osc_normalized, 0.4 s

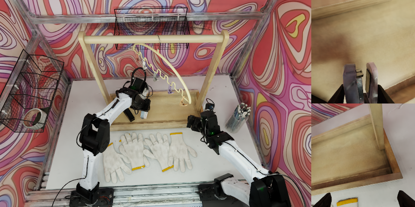R 326 -227 137, 77 9 -64, -13 -95 -30, 93. L 444 45 87, 26 -28 -92, -33 -93 19, 43. Camera -128 2 987, 55 -2 -83, -4 -100 -1

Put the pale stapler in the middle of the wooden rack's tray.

[0.000, 0.000, 0.000, 0.000, 0.000, 0.000, -1.00, -0.001, -0.069, -0.169, 0.031, 0.050, -0.051, 1.00]
